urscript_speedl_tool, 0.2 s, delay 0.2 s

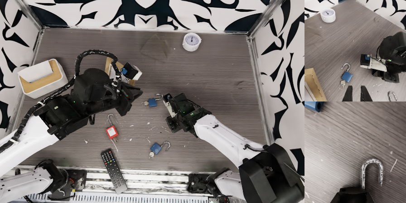R 110 761 184, -13 96 23, 87 0 49, 31. L -40 532 223, 69 56 45, 61 -13 -78, 13. Camera 777, 1 94 34, 100 -1 0

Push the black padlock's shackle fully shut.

speedl(in_tool([0.017, -0.001, -0.090, 0.00, -0.02, -0.01]), a=5) # right
rq_move(255) # right
speedl(in_tool([0.000, 0.000, 0.000, 0.00, 0.00, 0.00]), a=5) # left
rq_move(222) # left
